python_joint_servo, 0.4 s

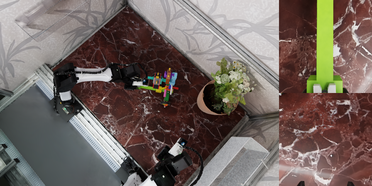R joints -11 62 68 -72 -8 -19, 231 -326 215, 41 6 -91, 16 -99 0, 46. L joints -28 109 72 -27 12 23, 371 65 56, 28 -39 -88, -81 -58 0, 34. Camera 179 -152 1166, 15 15 -98, 71 -70 0
right.servo_j([-0.195, 1.089, 1.185, -1.262, -0.146, -0.330])
right.gripper.move(0.046)
left.servo_j([-0.491, 1.896, 1.256, -0.476, 0.205, 0.403])
left.gripper.move(0.034)

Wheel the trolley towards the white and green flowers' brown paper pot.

right.servo_j([-0.195, 1.089, 1.185, -1.262, -0.148, -0.330])
left.servo_j([-0.498, 1.958, 1.326, -0.476, 0.231, 0.420])
left.gripper.move(0.030)
